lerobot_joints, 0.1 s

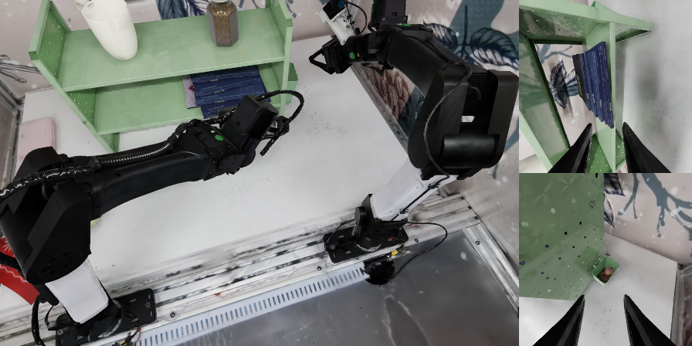R joints -16 88 70 -25 -38 -30, 427 -324 225, 72 43 -55, 51 -86 0, 50. L joints -63 107 78 -14 -45 56, 324 -69 178, 86 -13 -50, -49 8 -87, 42. Camera -126 7 714, 47 -15 -87, -29 -96 0
{"right_j1.pos": -15.6, "right_j2.pos": 88.0, "right_j3.pos": 69.8, "right_j4.pos": -25.1, "right_j5.pos": -38.3, "right_j6.pos": -30.4, "right_grip.pos": 54, "left_j1.pos": -63.2, "left_j2.pos": 106.5, "left_j3.pos": 77.9, "left_j4.pos": -14.4, "left_j5.pos": -44.8, "left_j6.pos": 55.9, "left_grip.pos": 46}

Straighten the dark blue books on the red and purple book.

{"right_j1.pos": -15.6, "right_j2.pos": 88.0, "right_j3.pos": 69.8, "right_j4.pos": -25.1, "right_j5.pos": -38.3, "right_j6.pos": -30.4, "right_grip.pos": 54, "left_j1.pos": -62.0, "left_j2.pos": 106.8, "left_j3.pos": 68.3, "left_j4.pos": 6.2, "left_j5.pos": -43.7, "left_j6.pos": 65.5, "left_grip.pos": 66}
